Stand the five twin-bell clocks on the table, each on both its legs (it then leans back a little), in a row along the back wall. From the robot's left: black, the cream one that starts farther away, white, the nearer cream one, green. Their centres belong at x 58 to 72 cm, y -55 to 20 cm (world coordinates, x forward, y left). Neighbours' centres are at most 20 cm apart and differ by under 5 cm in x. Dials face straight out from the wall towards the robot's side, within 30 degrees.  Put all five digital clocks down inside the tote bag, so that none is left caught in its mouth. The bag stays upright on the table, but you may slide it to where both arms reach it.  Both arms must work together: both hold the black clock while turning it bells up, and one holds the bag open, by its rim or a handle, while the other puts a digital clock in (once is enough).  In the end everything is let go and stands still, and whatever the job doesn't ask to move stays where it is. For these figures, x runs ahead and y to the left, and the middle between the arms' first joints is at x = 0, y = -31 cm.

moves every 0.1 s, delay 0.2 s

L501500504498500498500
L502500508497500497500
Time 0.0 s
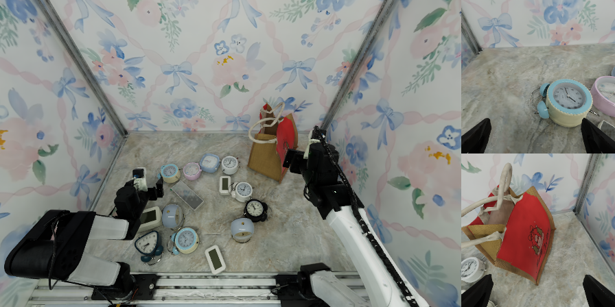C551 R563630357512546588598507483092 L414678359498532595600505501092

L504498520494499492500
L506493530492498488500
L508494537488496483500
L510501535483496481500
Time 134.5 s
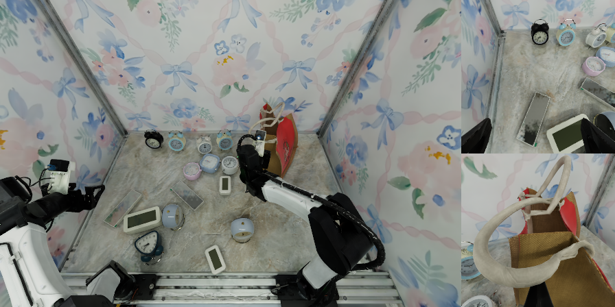C551 R531645380532526591594497467000 L386637327506561579600500492092

R507503509
R513504519
R515501523
R514500525
R506497518
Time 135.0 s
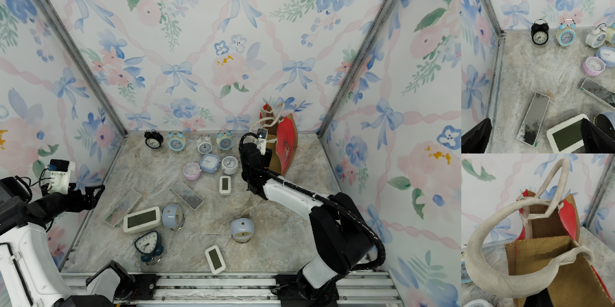C551 R534643382533525591594499467000 L386637327506561579600500492092

R502493512497498498500
R502489505496498497500
R506485500495499497500
R513483494495499497500
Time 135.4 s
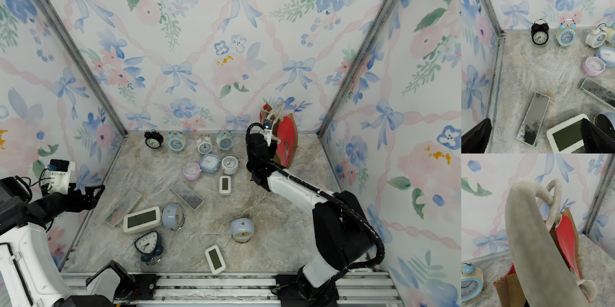C551 R537637387532523592594501467000 L386637327506561579600500492092

R519478489496500497500
R527481484497500498500
R530487482496500498500
R534499480496499498500
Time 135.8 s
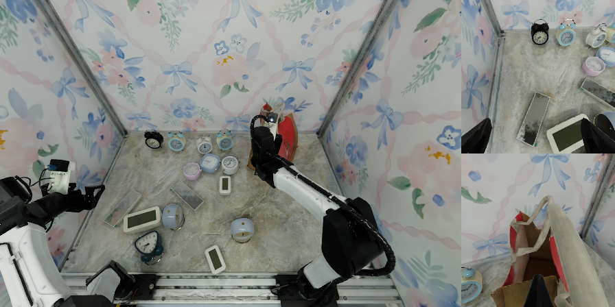C551 R541629386532524592594500467000 L386637327506561579600500492092

R536512478494498497500
R535522486493498496500
R533521496493498497500
R528518514494497497500
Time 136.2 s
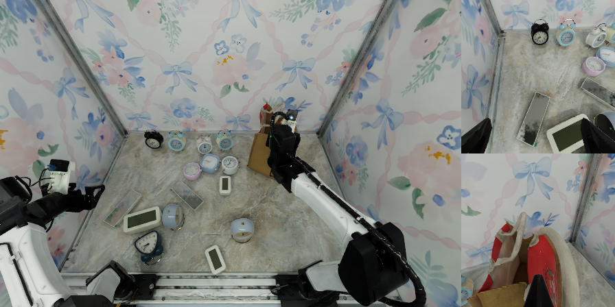C551 R553622379534522592594502465000 L386637327506561579600500492092

R524515526494497498500
R516513528495496498500
R510513537496496499500
R508516541496496499500
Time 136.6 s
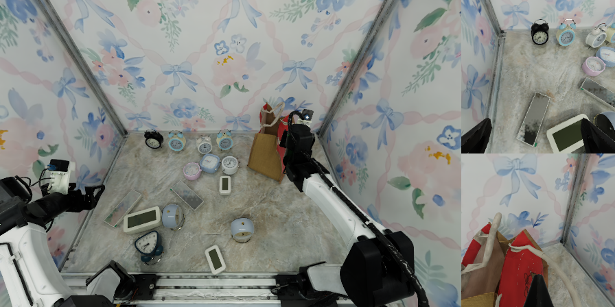C551 R565622382536524590593500463000 L386637327506561579600500492092

R510516545496497499500
R510517547497497499500
R508517547498497499500
R506516543498498500500
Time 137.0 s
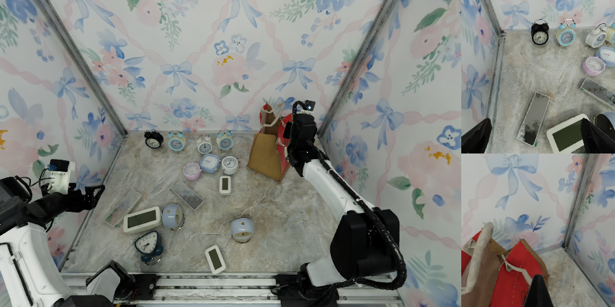C551 R569623393534525591594499465000 L386637327506561579600500492092

R497516543
R490515543
R477515538497498499500
R468518532496499499500
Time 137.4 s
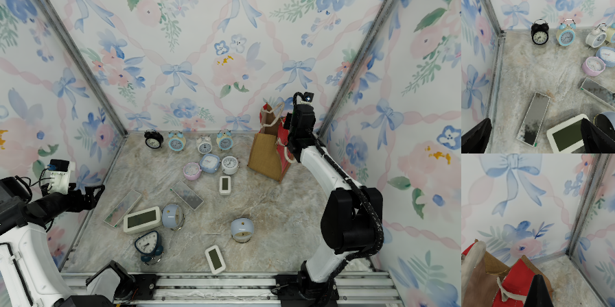C551 R571623406534524591594500465000 L386637327506561579600500492092

R470521520494499499500
R467521517494500499500
R469520516494502499500
R477521515494503500500
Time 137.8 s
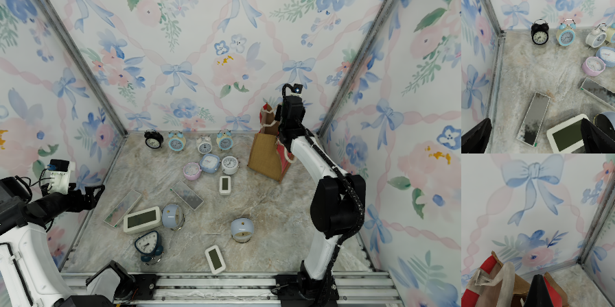C551 R562621415530522593595500469000 L386637327506561579600500492092

R470523514494502500500
R466524513493502500500
R473525512493503499500
R468526513493502499500
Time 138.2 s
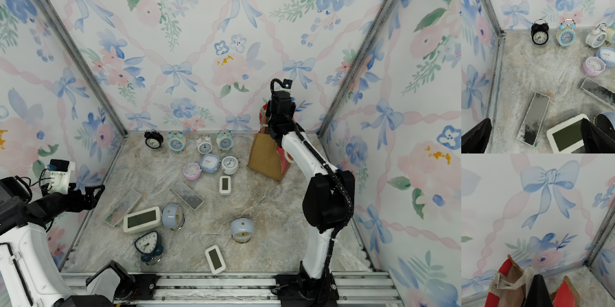C551 R553618419531522593595500469000 L386637327506561579600500492092

R467528513493503499500
R475528513494503499500
R470531513494502499500
R467534514493501498500
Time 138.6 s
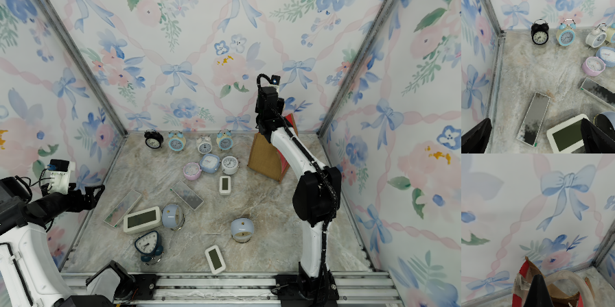C551 R543617422530521593595500469000 L386637327506561579600500492092

R461536517494499498500
R457542517494496498500
R458549516494495498500
R460552516495494497500
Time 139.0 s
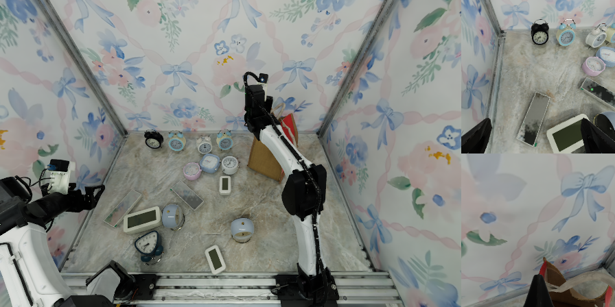C551 R532617425528521594596500471000 L386637327506561579600500492092

R465551514496495498500
R467547511497496498500
R473530500498500499500
R478516490498503499500
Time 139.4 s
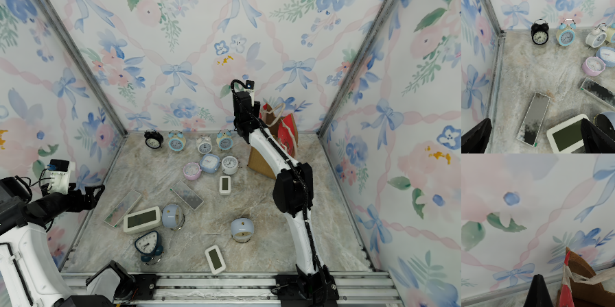C551 R521627428524523594597499476000 L386637327506561579600500492092

R486500478497507500500
R494489470496510500500
R501484470496510500500
R506476473499510501500
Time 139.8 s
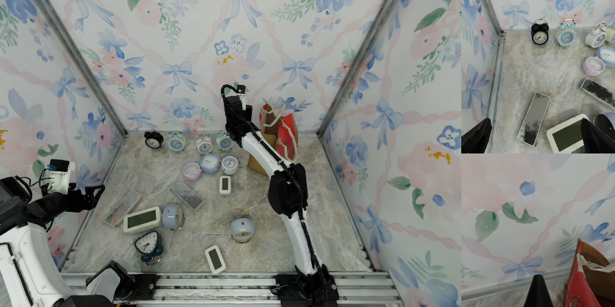C551 R514630425524525594597497476000 L386637327506561579600500492092

R508479482500508501500
R507489489500506501500
R504500494499504500500
R502506496498502499500
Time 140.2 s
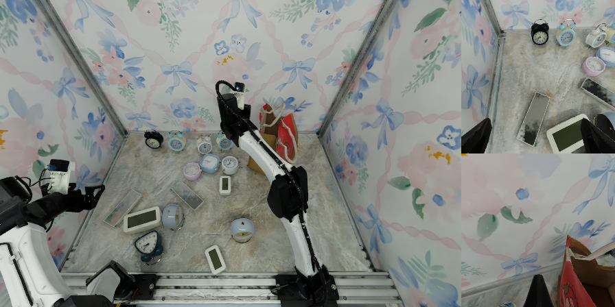C551 R514623419530525592595498469000 L386637327506561579600500492092

R501506496
R501506496
R501505496
R500503497
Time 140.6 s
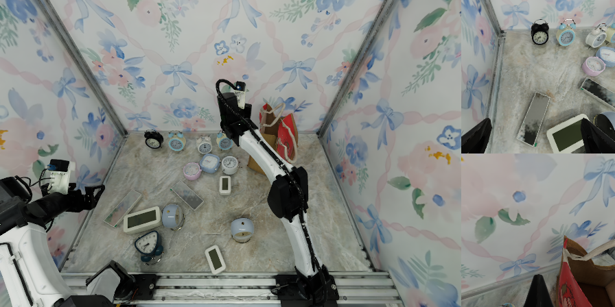C551 R515622418532525591595497468000 L386637327506561579600500492092

R499501498
hold
hold
hold
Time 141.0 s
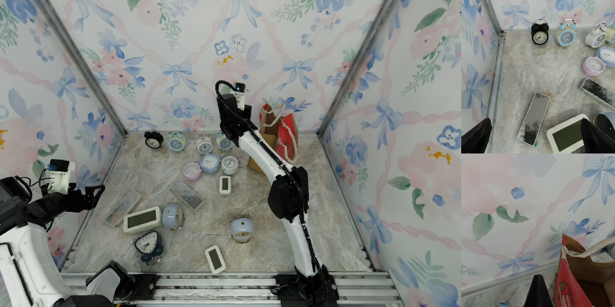C551 R515623417533526591594497467000 L386637327506561579600500492092

hold
R502500500499500498540
R503500500497499497540
R506499498494497493538
R509498497492494489513
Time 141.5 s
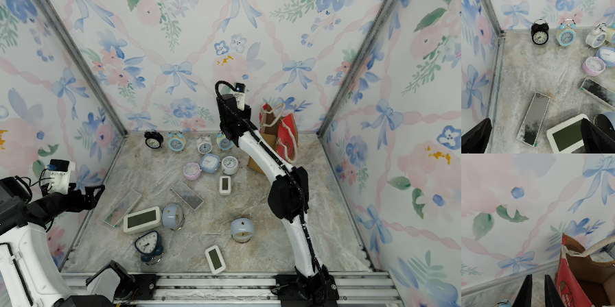C551 R515624417533526591594496467026 L386637327506561579600500492092

R512494495489491485507
R513493494487489482500
R517497494485488481500
R517502494484488479500
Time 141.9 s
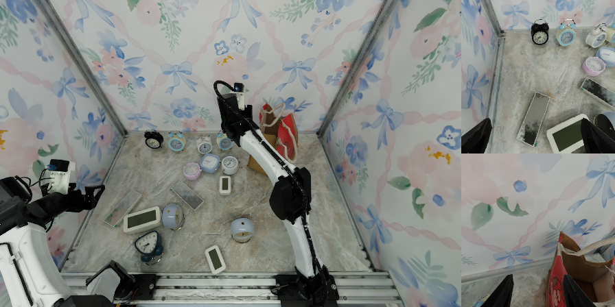C551 R515623415531530590595485472051 L386637327506561579600500492092

R515505493483486479500
R514507491482485479500
R513508489482485479500
R514509488482484479500
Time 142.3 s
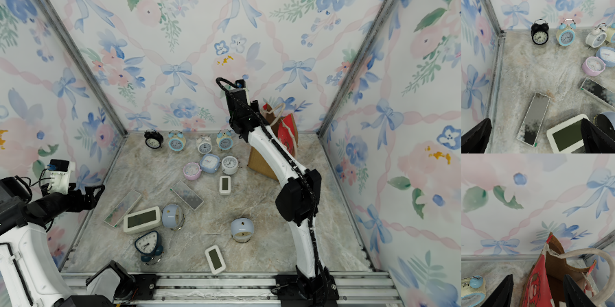C551 R521620412528537589593466485051 L386637327506561579600500492092

R514509487482484480500
R514509486482483480500
R514509484482483481500
R513509482482482481500
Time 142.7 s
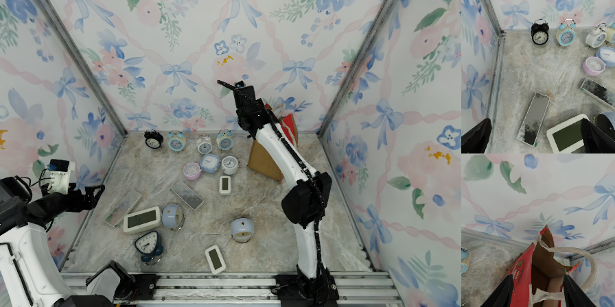C551 R525620408524546586585448503051 L386637327506561579600500492092

R513509480483481482500
R513509479483481483500
R513510478482480483500
R512509478483480484500
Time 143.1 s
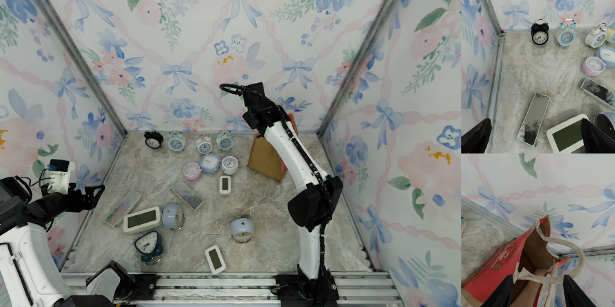C551 R530620402521554581573436524051 L386637327506561579600500492092

R511510476483479484500
R511509474483479485500
R511510474483479486500
R511513474482479487500
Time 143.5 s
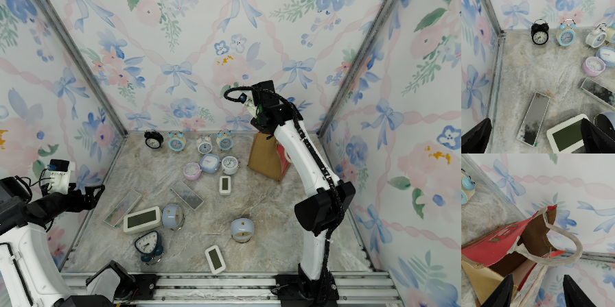C551 R535620395516563576558431545051 L386637327506561579600500492092

R511522482482481489500
R510527489482484491500
R506522496487488494500
R502521502489492497500
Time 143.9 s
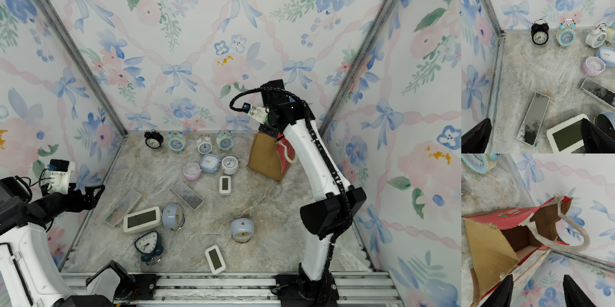C551 R539622388513572568541433563051 L386637327506561579600500492092

R500524507491494498500
R500528510491496499500
R501532511490497499500
R501531512490497499500
